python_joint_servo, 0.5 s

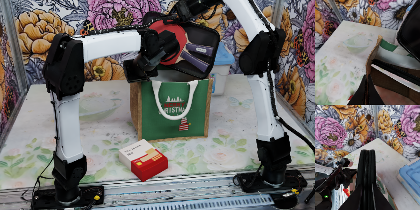R joints 22 116 149 -77 -40 -15, 372 -28 400, 27 81 -51, 86 -44 -25, 15. L joints -54 95 90 -69 -46 -66, 298 94 235, 70 25 -66, 31 -95 -3, 6. Camera -721 130 717, 86 -10 -50, -11 -99 0
right.servo_j([0.384, 2.020, 2.599, -1.339, -0.701, -0.256])
right.gripper.move(0.015)
left.servo_j([-0.946, 1.655, 1.570, -1.197, -0.803, -1.143])
left.gripper.move(0.006)

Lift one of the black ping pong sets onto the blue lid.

right.servo_j([0.289, 1.928, 2.589, -1.139, -0.779, 0.001])
right.gripper.move(0.000)
left.servo_j([-0.946, 1.655, 1.571, -1.198, -0.802, -1.144])
left.gripper.move(0.000)
